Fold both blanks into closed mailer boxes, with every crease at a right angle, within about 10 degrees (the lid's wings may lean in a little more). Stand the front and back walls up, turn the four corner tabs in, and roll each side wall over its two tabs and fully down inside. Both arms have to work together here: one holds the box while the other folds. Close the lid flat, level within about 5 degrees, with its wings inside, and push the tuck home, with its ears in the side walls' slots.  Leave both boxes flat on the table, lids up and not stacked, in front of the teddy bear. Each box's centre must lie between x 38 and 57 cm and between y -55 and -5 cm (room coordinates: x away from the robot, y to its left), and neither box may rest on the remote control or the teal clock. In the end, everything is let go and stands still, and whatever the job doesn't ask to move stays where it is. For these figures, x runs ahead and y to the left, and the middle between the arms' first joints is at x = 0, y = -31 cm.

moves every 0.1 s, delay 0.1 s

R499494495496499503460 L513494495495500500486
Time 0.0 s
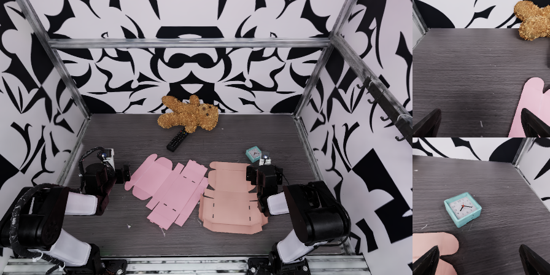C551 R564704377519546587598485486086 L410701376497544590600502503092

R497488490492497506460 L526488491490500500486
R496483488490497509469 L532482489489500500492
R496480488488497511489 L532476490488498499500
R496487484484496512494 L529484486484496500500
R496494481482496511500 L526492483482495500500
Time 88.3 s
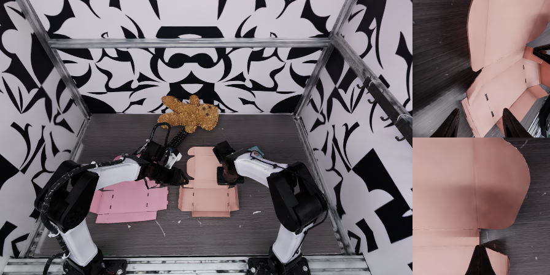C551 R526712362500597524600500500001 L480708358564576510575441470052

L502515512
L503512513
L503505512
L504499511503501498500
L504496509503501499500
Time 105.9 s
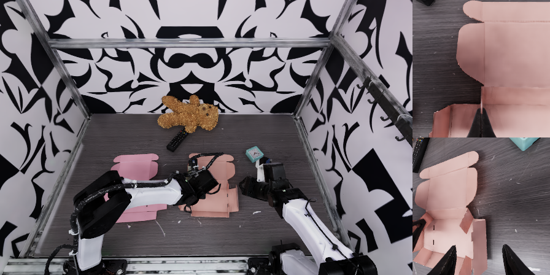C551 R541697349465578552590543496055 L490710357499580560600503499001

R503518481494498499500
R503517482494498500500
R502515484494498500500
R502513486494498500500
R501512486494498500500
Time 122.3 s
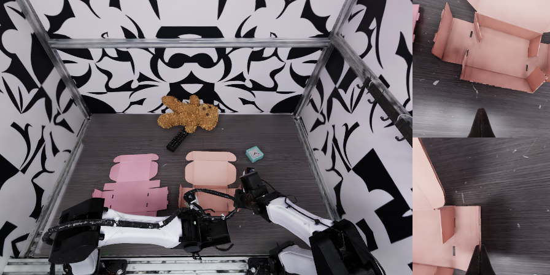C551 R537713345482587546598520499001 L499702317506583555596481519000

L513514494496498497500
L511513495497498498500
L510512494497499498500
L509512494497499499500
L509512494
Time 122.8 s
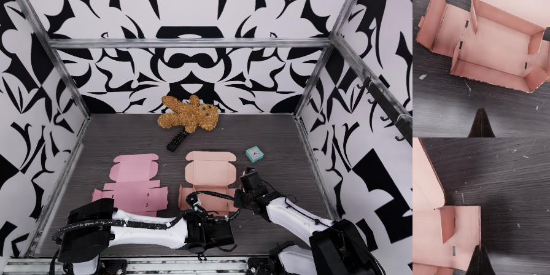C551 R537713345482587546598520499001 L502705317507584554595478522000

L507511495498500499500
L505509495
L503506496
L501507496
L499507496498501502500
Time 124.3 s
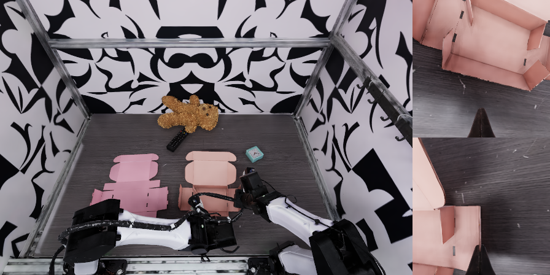C551 R537713345482587546598520499001 L504707316508585552595477522000

L500501498
hold
L500507502
L500514505
L499520508
L497525510
L494527511
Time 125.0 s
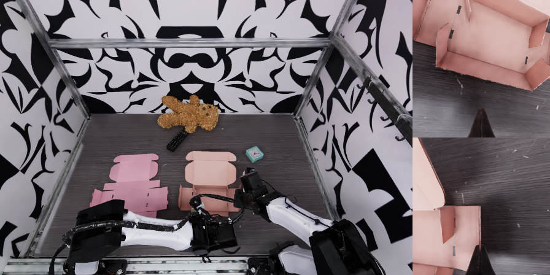C551 R537713345482587546598520499001 L505711317509585552595476523000

L495527512
L496520508
L497513505
L497507508
L497505512
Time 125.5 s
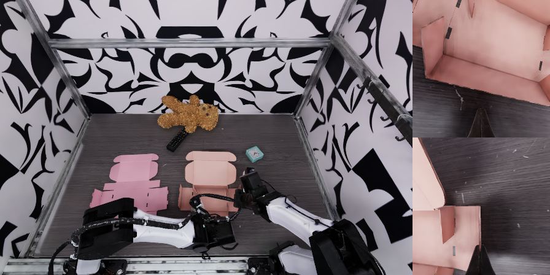C551 R537713345482587546598520499001 L505716319509585552594476523000

L495505516
L495505518
L497501515
L498498513
L500495512
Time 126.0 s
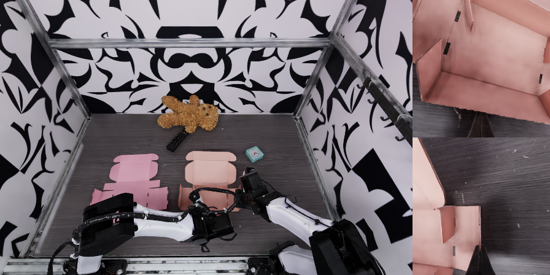C551 R537713345482587546598521499001 L503716325508585552595477523000

L501491513
L500491513
L499493511
L499494509
L499494509
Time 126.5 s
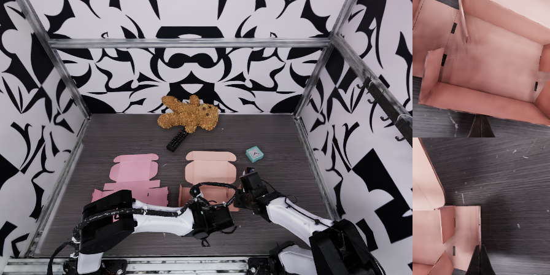C551 R537713345482587546598520499001 L504715328508585552595478523000

L500493510
L500492511
L500493509
L500494506
L500495504
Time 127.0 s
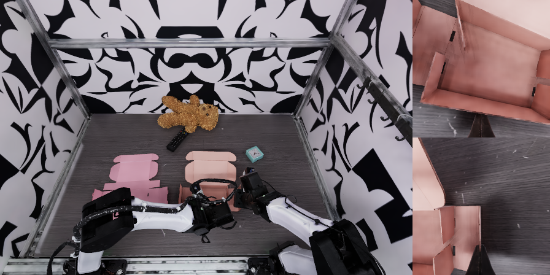C551 R537713345482587546598520499001 L504714330508585552595478523000

L500496503
L500496503
L500496503
L500496502
L500497502
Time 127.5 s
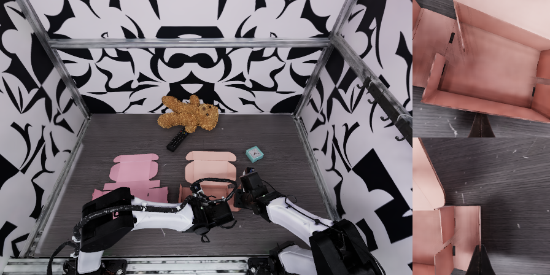C551 R537713345482587546598520499001 L503714331507585551595479522000

L500497502
L500497502
L500496502
L500496502
L500497502
L500496502
L500496502
L500496502
L500497501
L501497501
L501497501
L500497501
L501497501
L501497501
L500497501
L501497501
L501497501
L501487491
L501477482
L491464490501504503540
L483454500502508507540
L475460518503511511532
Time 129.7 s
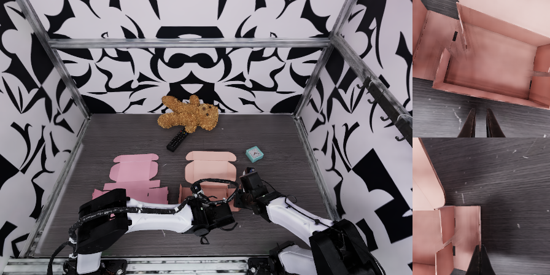C551 R537713345482587546598520499001 L502707328507586551597481518040

L472472529504513515507
L471490536504515518500
L473501538504516518500
L482501529504514514500
L491508520503510509500
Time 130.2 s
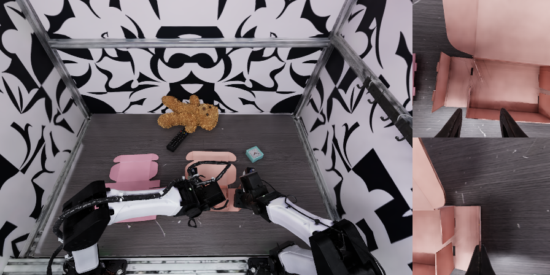C551 R537713345482587546598520499001 L492701342500585552600497505046

L497515513503507505500
L499522511502504503500
L498530511501503503500
L497532512501501503500
L498529510
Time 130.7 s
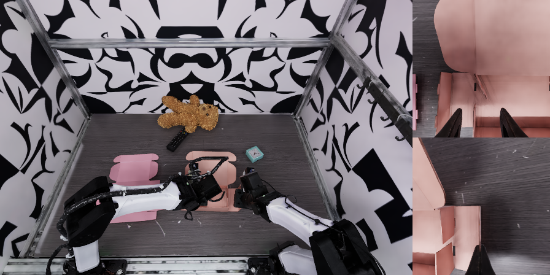C551 R537713345482587546598520499001 L491705347500585553600501499046

L500524508
L501517505
L499516504
L498517503
L497519503
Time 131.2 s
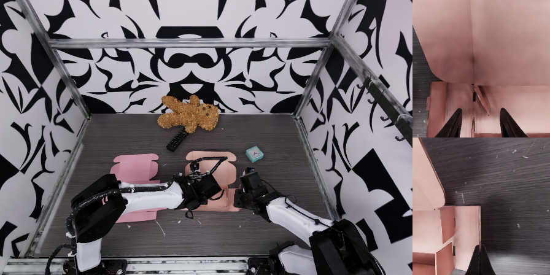C551 R537713345482587546598520499001 L492709349501584554600500498046

L497521503
L497521502
L497519501
L497516500
L497514499
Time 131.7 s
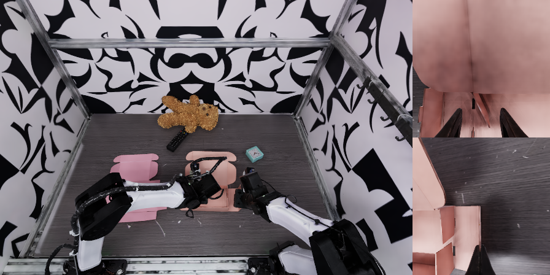C551 R537713345482587546598520499001 L492712351500584554600501499046

L497513498
L497513497
L496513497
L496513497
L497511497
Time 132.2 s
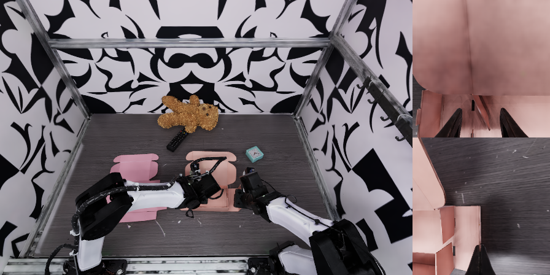C551 R537713345482587546598520499001 L492713351500584554600501498046

L498508498
L499507499
L498507498
L498507498
L498507498
L498507498
L498507498
L498507499
L499505499
L500502500
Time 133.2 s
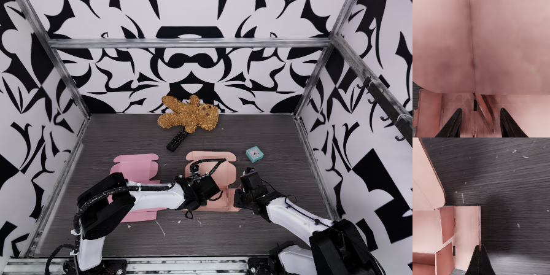C551 R537713345482587546598520499001 L491715350499584554600502498046

hold
hold
L498500500500500500479
L497500500500501500479
L495500501500501500488
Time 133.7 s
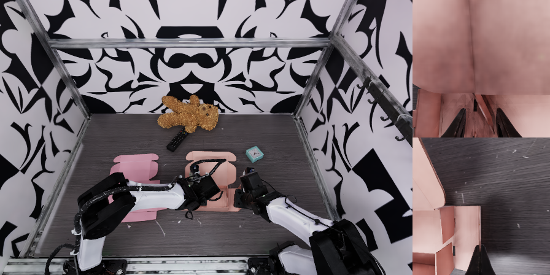C551 R537713345482587546598520499001 L491716350499584553600503498026

L494499502
L497496502501500499475
L500494502501500498475
L502492501501500498492
L502492501
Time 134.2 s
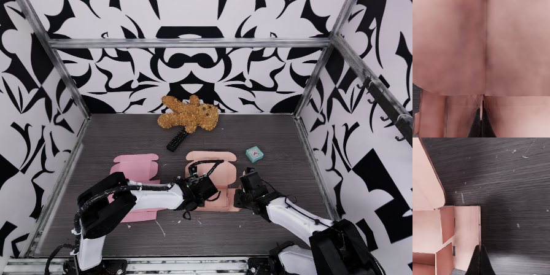C551 R537713345483587546598520498001 L489717350498585553600503498001

L501492501
L501492501
L501492501
L501492501
L501492501
L501493501
L501492501499500499500
L501492502496500499500
L501492502494500499500
L501491502493500500500
L501492502493500500500
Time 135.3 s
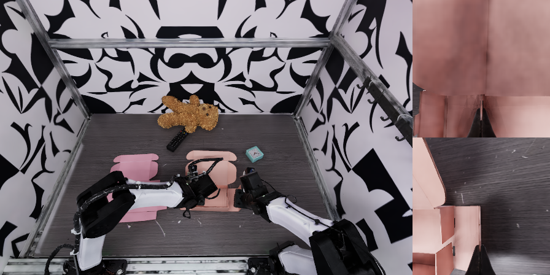C551 R537713345483587546598520498001 L489716351499587549600502498001

L501493502493500500500
L501494502495500500500
L501496502497500500500
L501497502
L502497502
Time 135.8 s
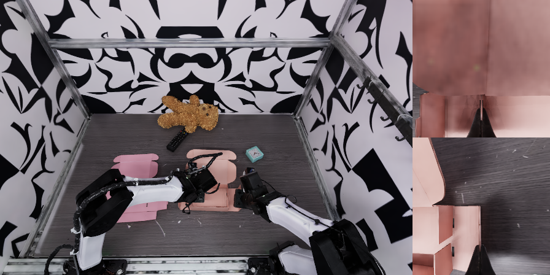C551 R537713345482587546598521498001 L489715351500590543600502497001

L502497502
L502497503
L502497503
L502497503
L502497503
L502496503
L502497503
L502499502
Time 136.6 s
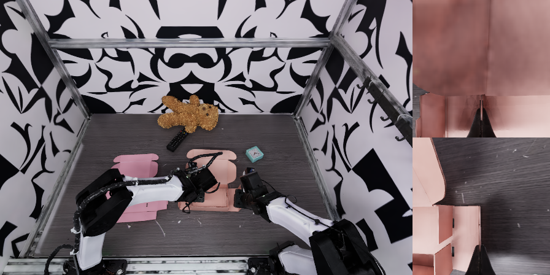C551 R537713345482587545598521498001 L489714351499590543600502497001

L502499502
L502499502
L502499502
L502499502
L502499503
L502499502
L502500502
L502500502
L502500502
L502500502
L502500502
L502500502
L502500502
L501500502
L501501502
hold
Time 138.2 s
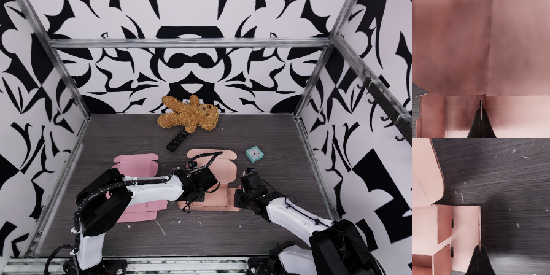C551 R537713345483587546598520498001 L489714351499590543600502497001

hold
L501501501500500500530
L501501501500500500530
L501501501500500500520
L499503499
L498504498
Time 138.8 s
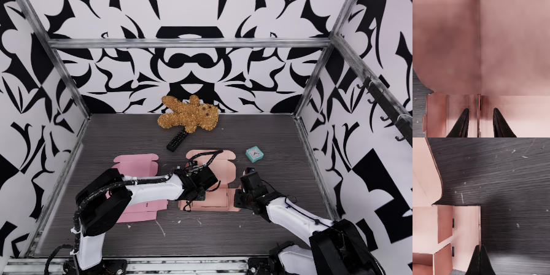C551 R537713345483587546598520498001 L490713352500590543600501497030

L498504498
L498504498
L498504498
L498496496
L498488494
L498480491
L498474490
L498468490
L499462488
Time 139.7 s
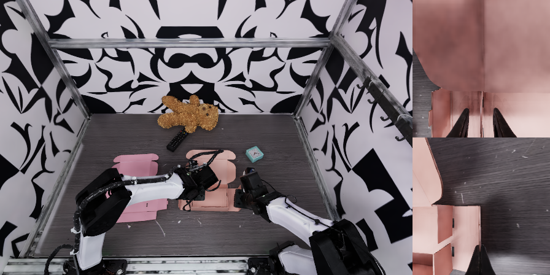C551 R537713345483587546598520498001 L489710350498591542600504497030

L500468490
L499476492
L487486493501499495517
L477490493501499492517
L471491492502500489509
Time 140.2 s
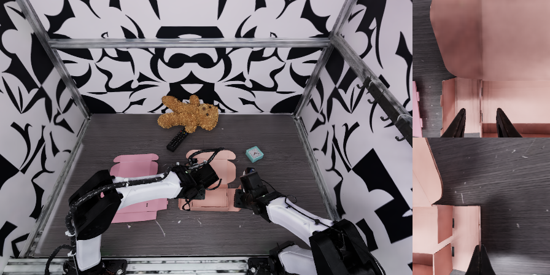C551 R537713345483587546598520498001 L487706348500591542600501497046

L476490495502500487500
L485491498502502487500
L496493498501503490500
L497495497501503491500
L497495496501503492500
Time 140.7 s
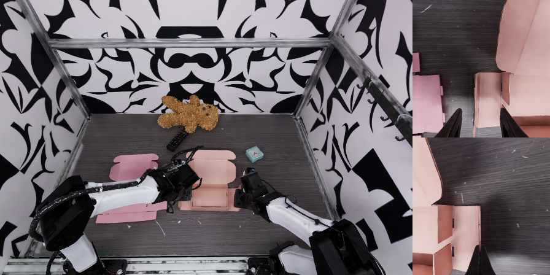C551 R537713345483587546598520498001 L479705348509590543600491500046

L493496494501503493500
L494494496501503493500
L495494496501503493500
L494494496501503493500
L495495496501503494500
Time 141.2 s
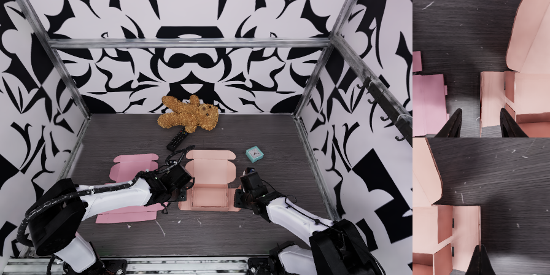C551 R537713345483587546598520498001 L475705347513589543599485499046

L498494496501502495500
L501494497501503496500
L502495496501502496500
L501495496501502497500
L501496496501502497500
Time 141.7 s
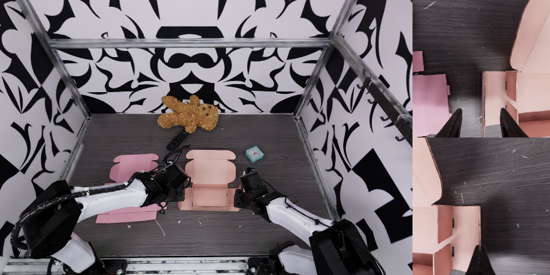C551 R537713345483587546598520498001 L475705347516589543599483499046

L500495496501502497500
L500495496501502497500
L500496496501502498500
L500495496501502498500
L500495496501502498500
L500495496501502497500
L500495496501502498500
L500495496501502498500
L500495496501502498500
L500495496501502498500
L500495496501502498500
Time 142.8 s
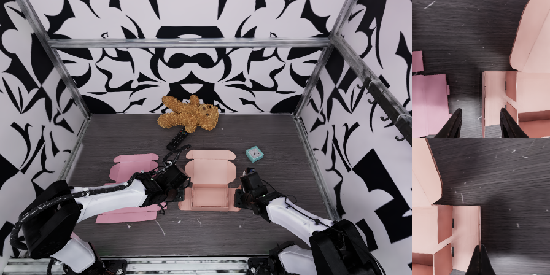C551 R537713345483587546598520498001 L474705347516589544599483499046

L501496497
L502498498
L502500499
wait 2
L501501498
hold
L501507499499500500494
L502513500500500499494
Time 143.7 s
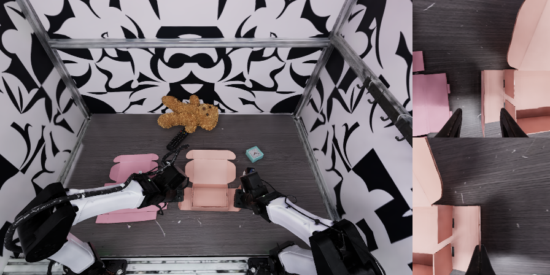C551 R537713345483587546598520498001 L475704346518588544598481498044

L504519500
L505524499
L506526500
L507526499
L506519499
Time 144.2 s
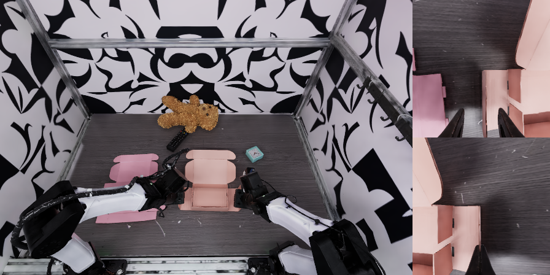C551 R537713345483587546598520498001 L475710346519588544598481497041

L505512500
L503508501499498500469
L501509500499498501469
L500510499499498501483
L499510499
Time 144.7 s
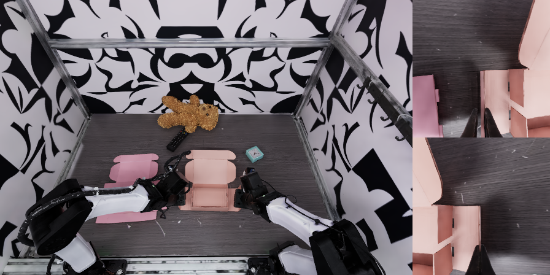C551 R537713345483587546598520498001 L476712346519587545598480496009

L499510499499498501491
L499510498498498502492
L499509498
L499509498
L499509498
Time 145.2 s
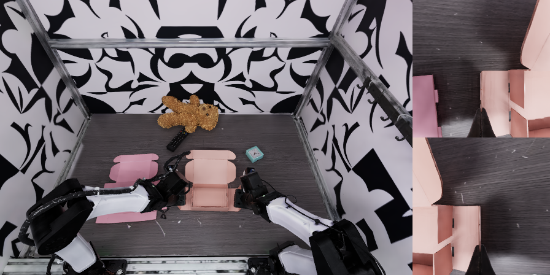C551 R537713345483587546598520498001 L476712346520587545598479498001

L499509498
L499509498
R496495503500501501499 L501501498498500501500
R491490505500502502499 L502494498498500500500
R488485505500501503499 L507487498498500499500
R484481506500502504499 L511481498499500498500
R481480506501502505499 L518477499499500496500
R479480507501502506499 L525475499500500494500
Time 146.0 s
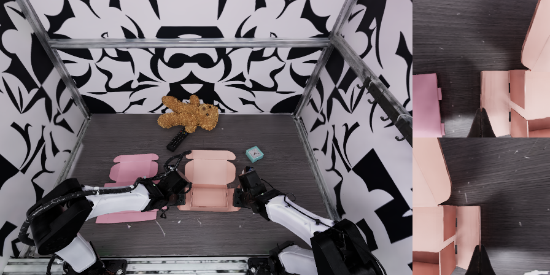C551 R535710345483588544598520498001 L475711346516588544599483498001

R477483507501502508499 L531475500500500491500
R475484507501502509499 L535477499500500489500
R476488506501502509499 L537481499500500488500
R476491505501503508499 L538485498499501488500
R479494504500503508499 L535489498499501488500
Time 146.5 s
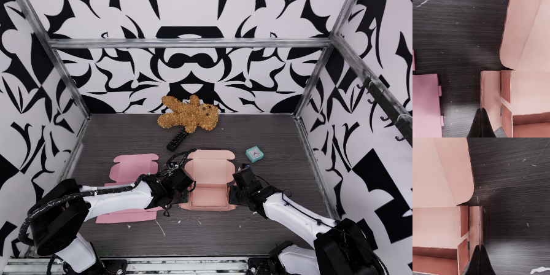C551 R532707346483587546598520499001 L478706346513588546599486499001

R482496504500503508499 L533491498499501488500
R486498504499502507499 L532492498499501487520
R489500504499502506499 L532492498499501487520
R491501503499502505499 L529493499499502488514
R493501501499501503499 L517493502499500492500
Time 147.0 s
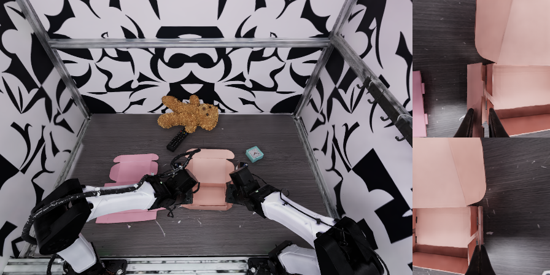C551 R528705347479586547597525497001 L484706345520588544598479497020

R495501501 L511493504500499495500
R495501500 L509493504500499496500
R496501500 L505482498500499496500
R496501500 L501471492500499496500
R496501500 L497461487500499497500
